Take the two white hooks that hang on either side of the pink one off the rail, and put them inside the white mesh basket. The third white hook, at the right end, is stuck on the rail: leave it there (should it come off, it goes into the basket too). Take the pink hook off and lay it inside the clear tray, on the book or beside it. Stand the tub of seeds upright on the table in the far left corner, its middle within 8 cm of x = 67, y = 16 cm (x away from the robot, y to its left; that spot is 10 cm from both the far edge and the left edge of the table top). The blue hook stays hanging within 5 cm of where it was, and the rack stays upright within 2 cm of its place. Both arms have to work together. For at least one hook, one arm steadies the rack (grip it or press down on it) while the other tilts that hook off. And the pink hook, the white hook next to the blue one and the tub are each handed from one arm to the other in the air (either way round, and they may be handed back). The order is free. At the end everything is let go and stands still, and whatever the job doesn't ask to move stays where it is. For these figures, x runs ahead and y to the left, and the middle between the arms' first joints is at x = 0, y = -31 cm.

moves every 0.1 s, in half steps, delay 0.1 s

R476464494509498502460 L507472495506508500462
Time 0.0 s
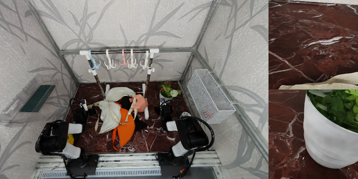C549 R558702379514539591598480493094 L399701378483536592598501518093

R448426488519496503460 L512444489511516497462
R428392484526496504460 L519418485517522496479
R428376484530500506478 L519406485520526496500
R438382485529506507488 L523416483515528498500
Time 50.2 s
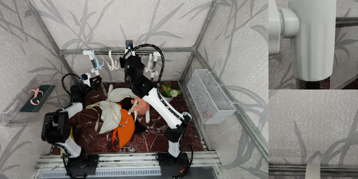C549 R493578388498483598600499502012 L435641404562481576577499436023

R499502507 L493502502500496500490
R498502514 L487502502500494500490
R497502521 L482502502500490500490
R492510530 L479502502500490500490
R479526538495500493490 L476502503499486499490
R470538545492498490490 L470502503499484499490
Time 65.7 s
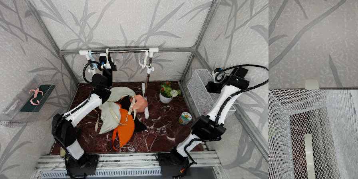C549 R622640372507577564599501487030 L460588399498448586600501503012

L503456479507500501490
L505458477506500503490
L506462473506500503490
L504462469506500503490
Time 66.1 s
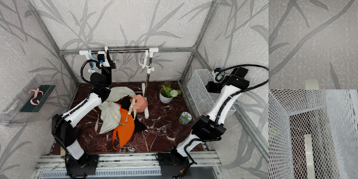C549 R622640372507577564599501487030 L459583397497445584600500503012

L504464460506500503490
L502466453
L499466450
L495470449
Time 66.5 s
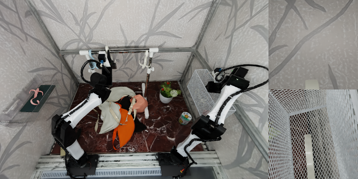C549 R622640372507577564599501487030 L461582395498445583600501503012

L495478455
L494484459
L492488461
L490484464
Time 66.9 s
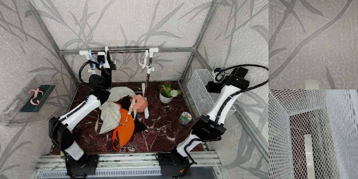C549 R622640372507577564599501487030 L461581391500444583600502502012

L490480467
L489478471503496497490
L489480474
L489482476
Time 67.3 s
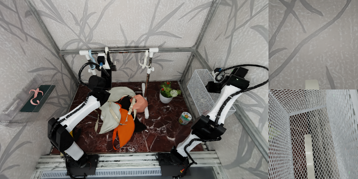C549 R622640372507577564599501487030 L461581390499444583600502502012

L489482476
L492484479
L495490487
hold
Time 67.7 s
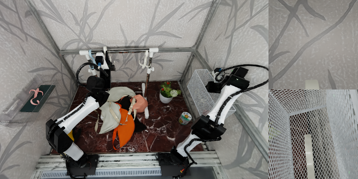C549 R622640372507577564599501487030 L460578387498443582600501503012

L502506504
L503508506
L503506506
L503504506
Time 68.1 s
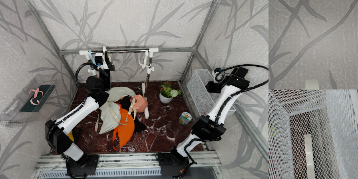C549 R622640372507577564599501487030 L460578386497443582600500504012

L502504504
L502504504
L502504504
L503504503
L503504503
R491472492511498499512 L503508484495510506490
R485442484523496499512 L504512466489520512490
R481426480530496497507 L505508453488526513490
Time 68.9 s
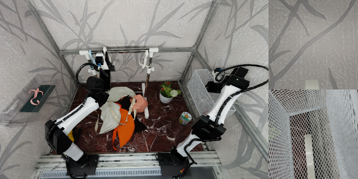C549 R622639372508576565599500488038 L460580387499445584600503503012

R469412475535492500500 L503494438489532512490
R462412476538490502500 L505494435489536512490
R474426484536490503500 L513510447487536515490
R461444486533484505500 L522530458482538516490
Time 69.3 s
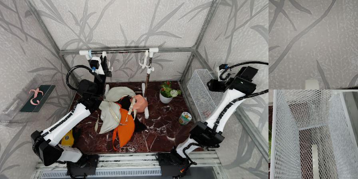C549 R618626368509565575599498490042 L460580379512450586599508491012

R446456488530478506500 L525546466478540521490
R451470491523480507500 L520546478481534518490
R440478492520476505500 L519542479481532515490
R430488493516472503500 L519540476482534514490
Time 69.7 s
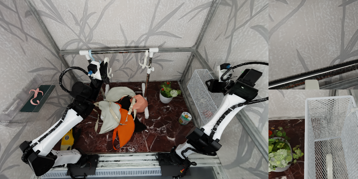C549 R610618364501553585600501498042 L462586372532460586595517472012

R423502492512468505500 L517542475484534512490
R415502493513464504500 L514542472484534512490
R408504492513462504500 L515540468484534512490
R406506490513462504500 L515536468485534513490
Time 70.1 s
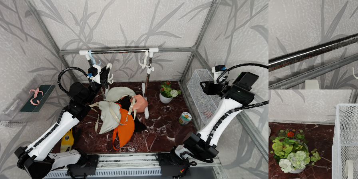C549 R599617361488548587599503512042 L464593370547471583588521457012

R406504490511460502500 L515538468485536513490
R406506490511460502500 L517538467484536512490
R412510490510462504500 L517540467484536512490
R409516487506462505500 L517540464482536514490
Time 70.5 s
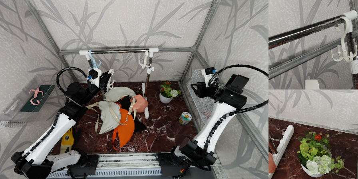C549 R584617359472544585595502530042 L466600366561482577579523443012

R410516486506462505500 L515540462482536514490
R414516487506462505500 L512536463484534512490
R414522484505464507500 L514536461485534513490
R411524484503462506500 L514536461485536513490
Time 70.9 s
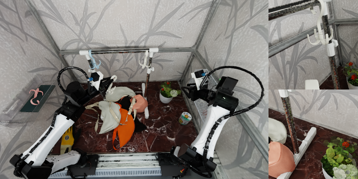C549 R570619357457541580588501547042 L469607363574494567567522429012

R416522486503464506500 L511532461488534513490
R416520486504464504500 L511530461488534513490
R417524487502464504500 L514530461489534515490
R421526485502466504500 L514526464489534515490
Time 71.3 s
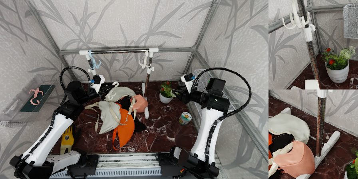C549 R556622353442540571578501563042 L470615358583506555553519417012

R423526487502466504500 L512524465489534515490
R421528485500464503500 L513526468489534515490
R424526488500466503500 L510528468489534515490
R422526488500466503500 L510530468488534513490
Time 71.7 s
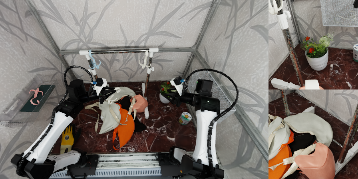C549 R544625350431540560566501575042 L472620354589515542540516410012

R420530487500466503500 L510532468488534513490
R424528488500468503500 L510528468488534513490
R426528489499470504500 L510530466488534513490
R426528489499470504500 L508532464488536513490
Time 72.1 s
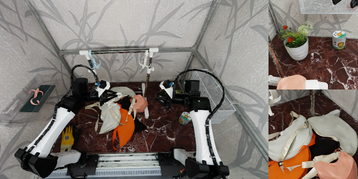C549 R529629347419539544548501588042 L474628350593527525523509403012

R427528491497472503500 L507532463488534513490
R426530492497470503500 L508534464488534513490
R425534497496472502500 L507532463486534512490
R429538501494474500500 L508530461488534511490
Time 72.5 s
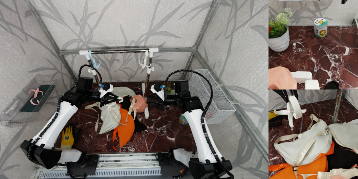C549 R516631343412538529531499595042 L475634347593536509508504400012

R452532505494484500500 L505518467489526506490
R461528508494488500500 L503506473493518502490
R465528506494488500500 L503494476497512497490
R463530505493486499500 L505486483500510494490
